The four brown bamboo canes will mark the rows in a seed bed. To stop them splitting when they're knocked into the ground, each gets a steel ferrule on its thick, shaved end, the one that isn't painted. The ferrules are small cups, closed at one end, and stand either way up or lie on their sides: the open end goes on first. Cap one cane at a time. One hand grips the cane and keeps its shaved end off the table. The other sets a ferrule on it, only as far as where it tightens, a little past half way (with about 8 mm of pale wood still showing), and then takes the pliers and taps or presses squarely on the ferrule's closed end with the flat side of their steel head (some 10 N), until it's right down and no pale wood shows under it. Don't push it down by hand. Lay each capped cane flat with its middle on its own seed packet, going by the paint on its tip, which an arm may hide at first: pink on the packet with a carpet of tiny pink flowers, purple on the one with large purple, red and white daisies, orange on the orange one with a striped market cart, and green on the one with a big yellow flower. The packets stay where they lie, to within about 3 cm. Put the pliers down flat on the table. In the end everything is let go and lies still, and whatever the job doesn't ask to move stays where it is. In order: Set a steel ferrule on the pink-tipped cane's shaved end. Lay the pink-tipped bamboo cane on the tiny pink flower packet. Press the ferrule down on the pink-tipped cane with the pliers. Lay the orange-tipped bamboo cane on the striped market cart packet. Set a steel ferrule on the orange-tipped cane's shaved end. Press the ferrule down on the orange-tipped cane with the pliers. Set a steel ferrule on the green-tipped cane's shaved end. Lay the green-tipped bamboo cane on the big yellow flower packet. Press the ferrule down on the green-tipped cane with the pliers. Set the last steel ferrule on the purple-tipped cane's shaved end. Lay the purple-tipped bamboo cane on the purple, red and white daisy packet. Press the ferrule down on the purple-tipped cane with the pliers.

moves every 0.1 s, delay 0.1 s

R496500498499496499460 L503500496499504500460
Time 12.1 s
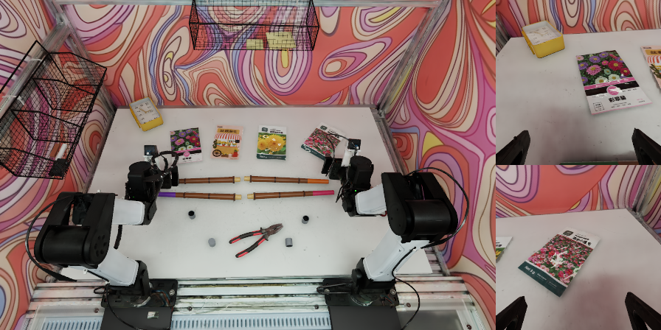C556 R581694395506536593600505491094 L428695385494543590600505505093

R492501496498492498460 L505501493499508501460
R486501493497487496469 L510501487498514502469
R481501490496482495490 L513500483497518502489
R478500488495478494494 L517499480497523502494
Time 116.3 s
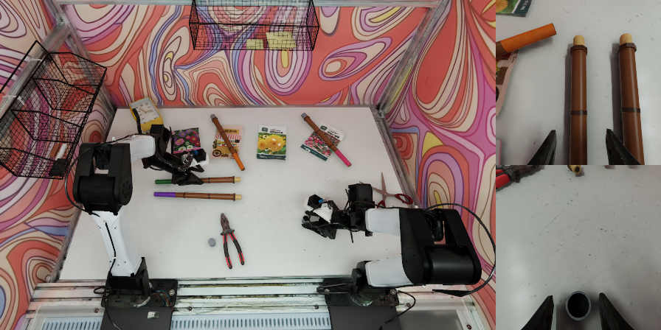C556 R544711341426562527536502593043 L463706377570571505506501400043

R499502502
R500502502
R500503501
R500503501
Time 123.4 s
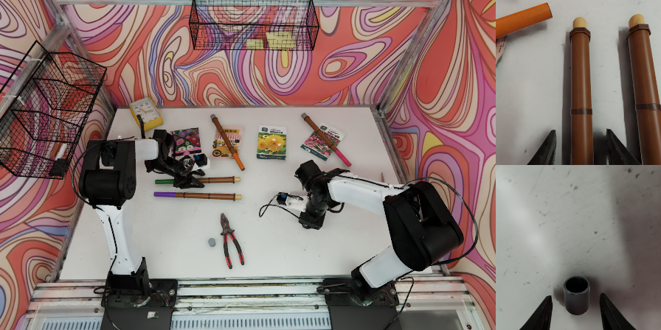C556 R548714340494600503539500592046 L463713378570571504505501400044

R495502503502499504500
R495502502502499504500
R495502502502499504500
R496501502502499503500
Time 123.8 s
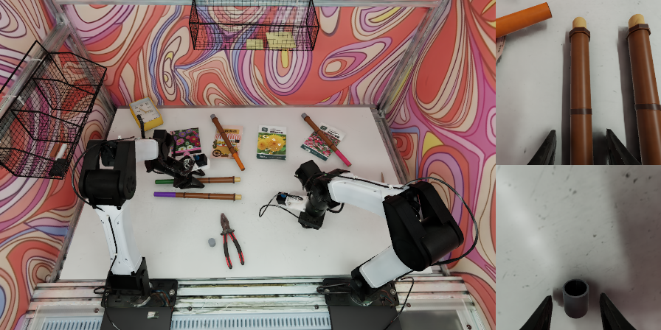C556 R547714340492600503539500592046 L463713378570571504505501400044

R497500502
R498499502
hold
hold
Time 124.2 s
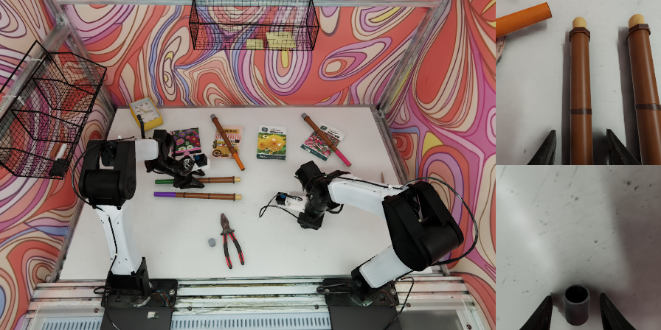C556 R547715340491599504538500592046 L463713378570571504505501400044

hold
hold
hold
hold
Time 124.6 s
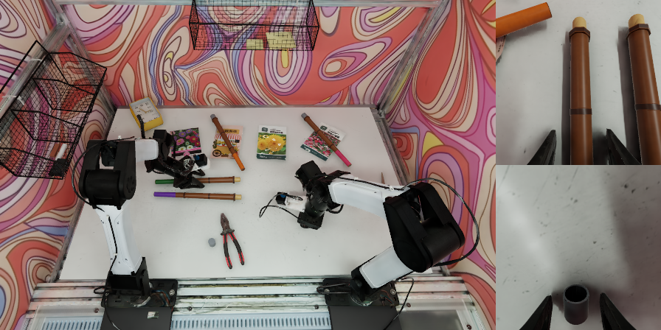C556 R546714341490599505538499592046 L463713378570571504505501400044

hold
R501500499499500500460 L500499500499500500460
R501500500499500500460 L500499500499500500460
R500500499499500500475 L500499500499500500477
R500500499499500499480 L500499500500500500482
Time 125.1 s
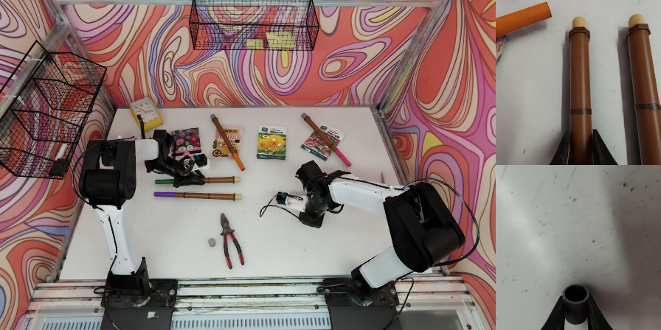C556 R547714341490599505538499592021 L463713378570571504505501400018

R499500499500500499480 L500499500500500500482
R500500499500500500480 L500499500500500500482
R500491500 L500489500
R500481500 L500480500
R499469501 L500466501
R497459505502499500490 L500454504
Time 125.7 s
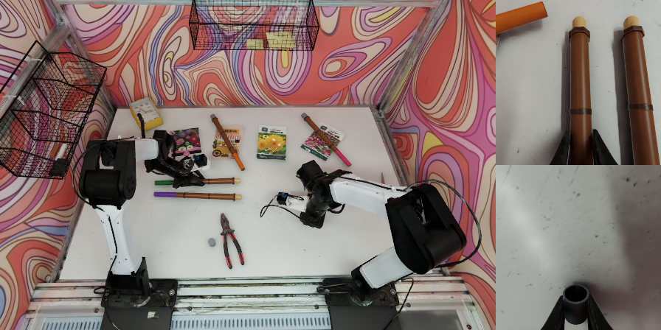C556 R547711340490599504538500592021 L462712376570572501505496400018

R495457509504496499490 L503444506505500498490
R494460511505494497490 L506438506505500496490
R491466516508490496490 L516443505504501489490
R488470522511487495490 L524449503503501482490
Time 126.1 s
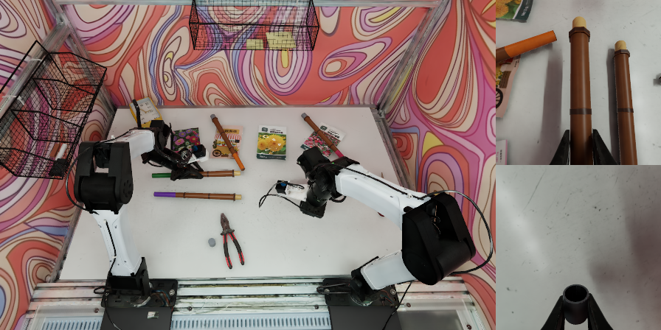C556 R544698345489599510534495594021 L463699378571570502505498400018

R487473528514485494490 L532459501502502476490
R485474532515484494490 L537463502503502473490
R484476534516484494490 L538466504504502471490
R484477535516484494490 L536471506504501471490
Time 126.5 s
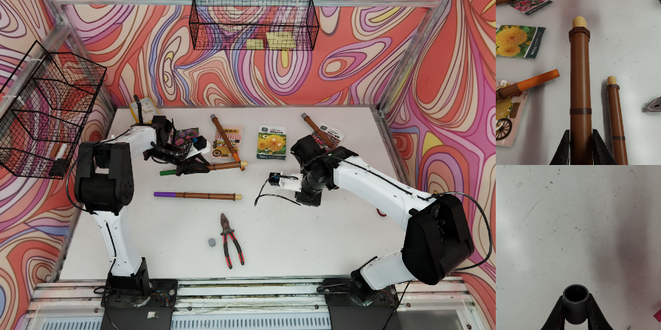C556 R539689352489597521520481596021 L473691378585553500503496400018

R483476537517484494490 L530476506504501475490
R481474540518484494490 L525479507504501478490
R479473542519483495490 L517483507505501485490
R479473542520483495490 L510487506505501490490
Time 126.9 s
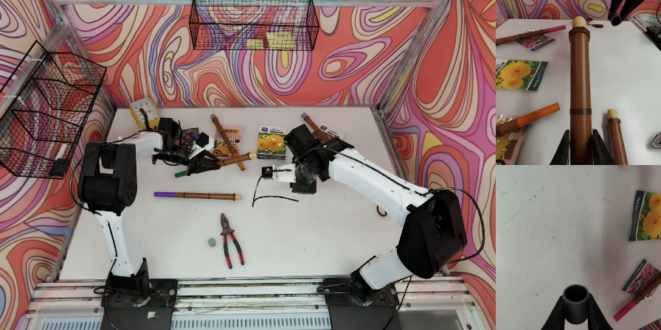C556 R534682361489594532503468595021 L480687378593536500502496400018

R479473541520483496490 L505490505504500493490
R478472542520483496490 L503492503504500495490
R477471543520484496490 L503494502503501496490
R477471542520484496490 L503493502504501497490
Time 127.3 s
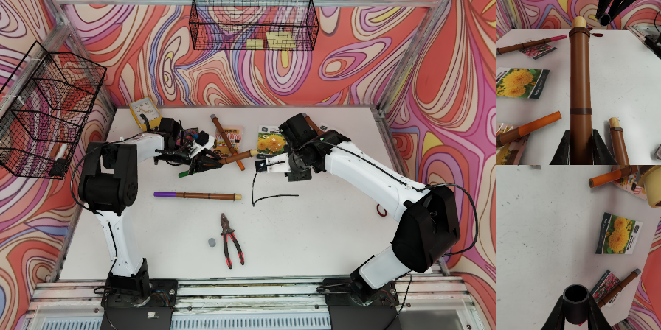C556 R529675371485588544487454588021 L481686379595533501502496400018

R481477533516488497490 L502494503504501498490
R482481529515490498490 L502495502503500498490
R482483526513491498490 L501496501
R481484526513492498490 L501498500
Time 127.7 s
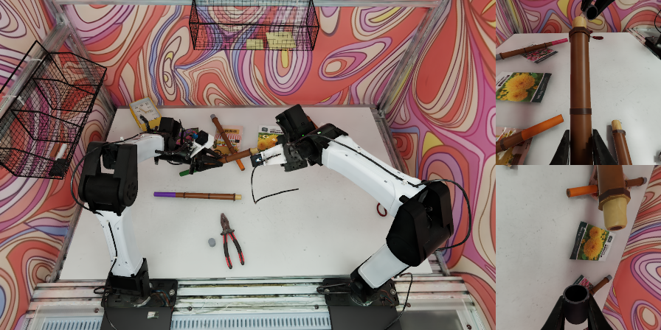C556 R525671377482584551476445580021 L482685380595530501502499400018

R482484525512493499490 L500498499
R483488520510496500490
R484491517508498500490
R483494514507499501490
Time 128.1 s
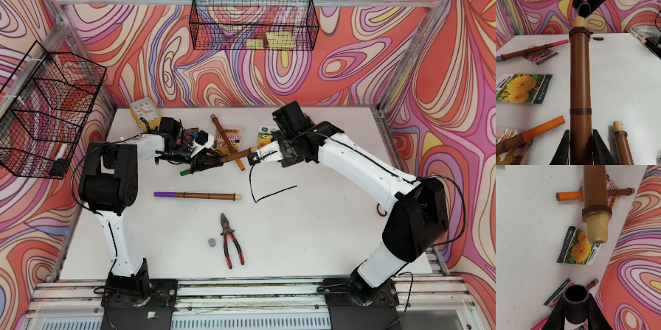C556 R521669380480581554470442576021 L482685380595530501502499400018

R483495514507499501490 L500498499
R484495514506500501490 L500498500
R486495514506500501490 L500497500
R488494513506501502490 L500497500
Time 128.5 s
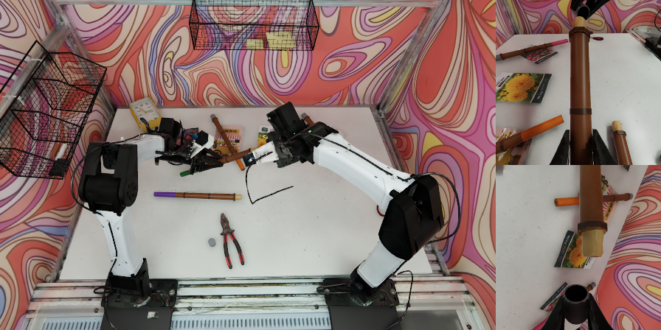C556 R518670381479581555468442575021 L482685379595530501502498400018

R491493512506501502490 L500497500
R492493511506501502490 L500497500
R493493511505501502490
R493494511505501501490
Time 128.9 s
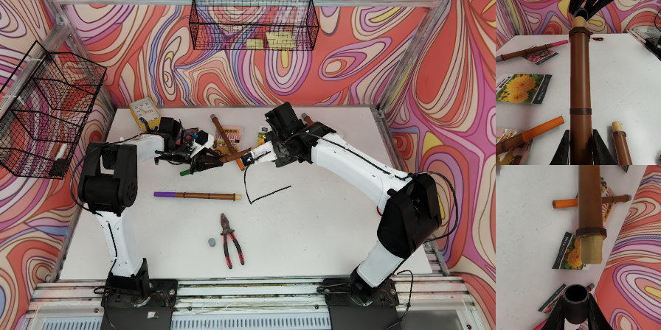C556 R518670381479581555468441574021 L482685379595530501502499400018

R493494510505501501490
R494494509505501501490
R496495507504501501490
R498496505
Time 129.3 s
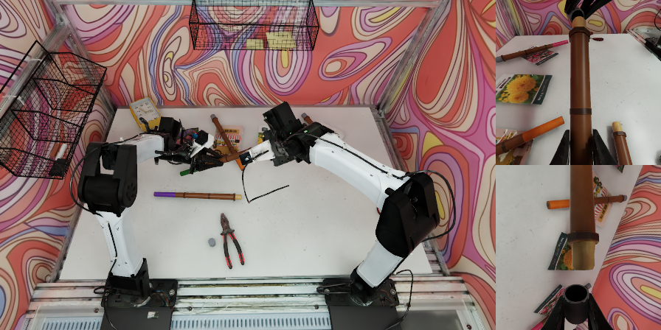C556 R516669383479578558469438572021 L482685379595530501502499400018

R499498503
hold
hold
hold
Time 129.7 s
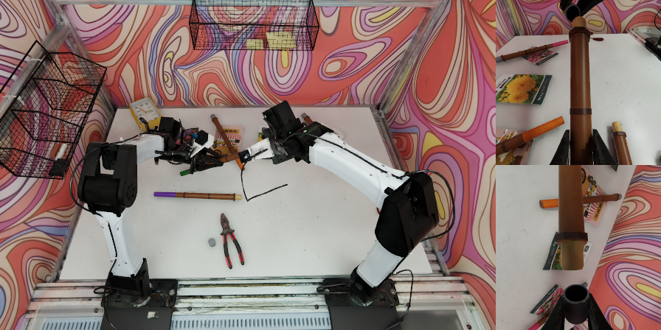C556 R516668384479577560470437571021 L482685379595530501502499400018

hold
R496503498498500501490
R493504498498499501490
R491505497
R493504497
R493503498499499502490
R493503499
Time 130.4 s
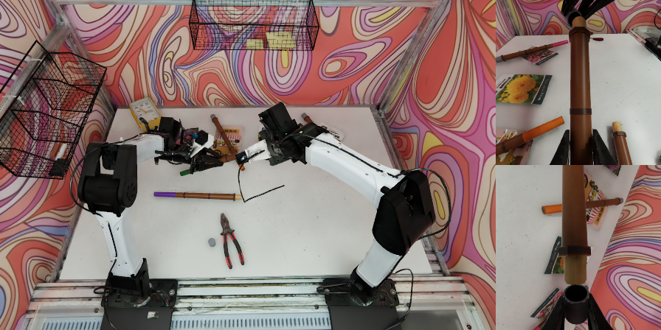C556 R513670384478578559469437572021 L482685379595530501502499400018

R494502499
R494502498
R494501498
R496501499
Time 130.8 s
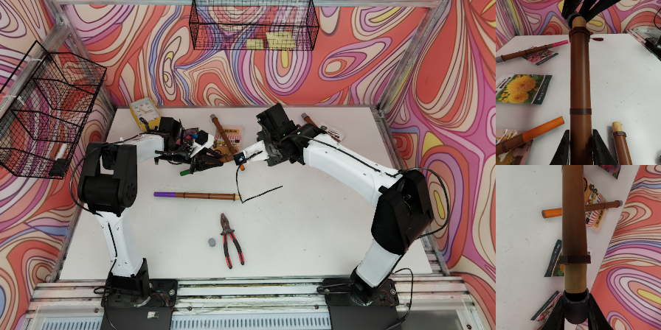C556 R512670383477578558469437572021 L482685379595530501502499400018

R497500499
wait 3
R499498499
R497497498
R497496497500501499490
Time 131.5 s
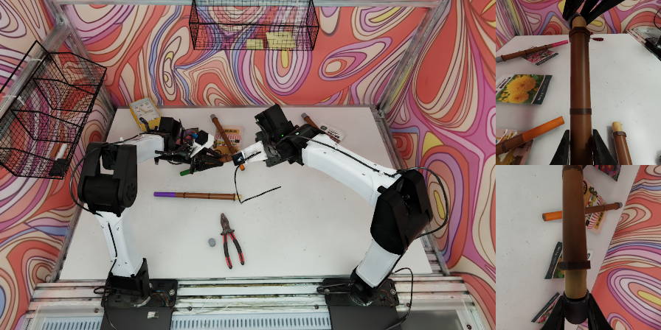C556 R511670383477578558470437572021 L482685379595530501502499400018

R497497496
R497496496502505494490
R497496496504508491490
R497496496505512488490
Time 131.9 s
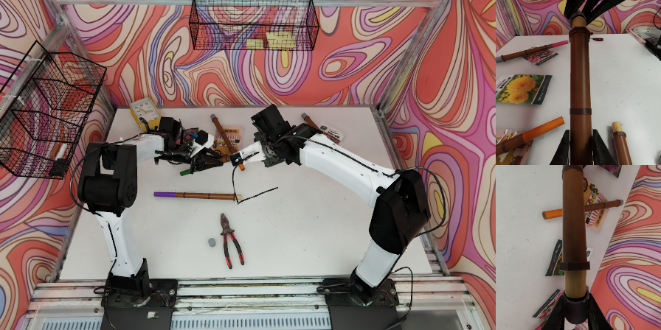C556 R510670382483578560469438572021 L482684379596530501501499400018

R499496497506514486490 L500502501
R499497497507515485490 L500502501
R499498497508515485490 L500502501
R499499498508515485490 L500502500
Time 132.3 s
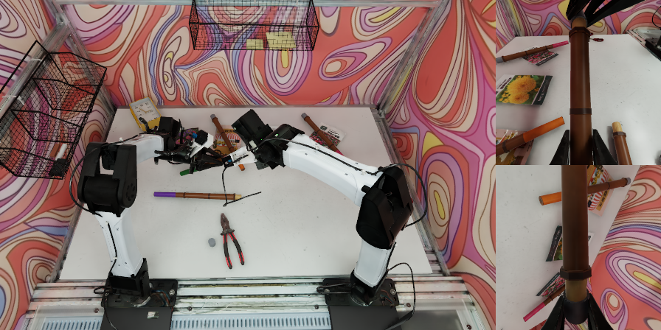C556 R510669382505574567468438572021 L482684379596530501502499400018

R498500499508515485490
R498501499506511490490
R499501499504507495490
R502498499503504499490
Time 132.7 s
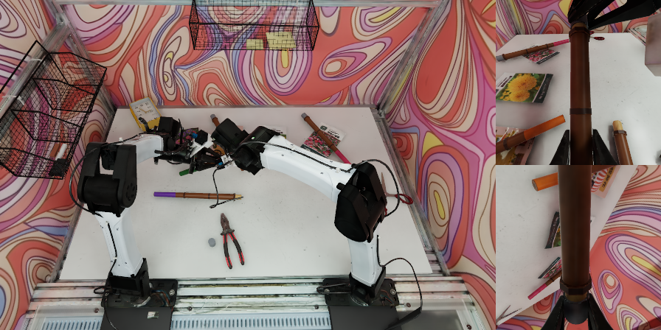C556 R509670382521569569469437572021 L481685380595531502502499400018

R501498499
R501498499
R501498499
R501498499
